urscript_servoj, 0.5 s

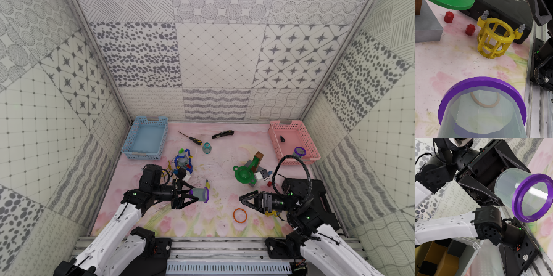R joints 27 34 18 8 -59 55, 124 -82 234, 7 100 -7, 45 -9 -89, 77. L joints -16 49 31 -26 59 17, 162 110 190, 10 -93 -34, -89 -24 38, 54. Camera -112 59 886, 63 0 -77, 1 -100 1
servoj([0.4704, 0.5880, 0.3093, 0.1437, -1.0329, 0.9651]) # right
rq_move(50) # right
servoj([-0.2839, 0.8581, 0.5351, -0.4585, 1.0273, 0.3036]) # left
rq_move(111) # left

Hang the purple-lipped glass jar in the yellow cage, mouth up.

servoj([0.4720, 0.5584, 0.3033, 0.1763, -1.0467, 0.9599]) # right
rq_move(48) # right
servoj([-0.5329, 0.8371, 0.3678, 0.2905, 0.9839, -0.2705]) # left
rq_move(125) # left
